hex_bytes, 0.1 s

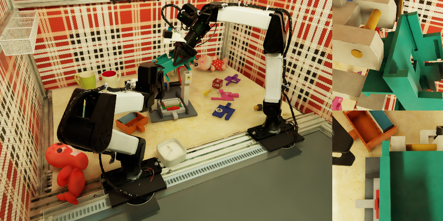R 38 381 890, -58 80 -16, -25 2 97, 7. L -30 427 823, 19 19 96, -5 -98 21, 54. Camera 640, 0 58 82, 100 0 0

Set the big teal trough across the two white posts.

804804800800800800FFF800800800800800800691
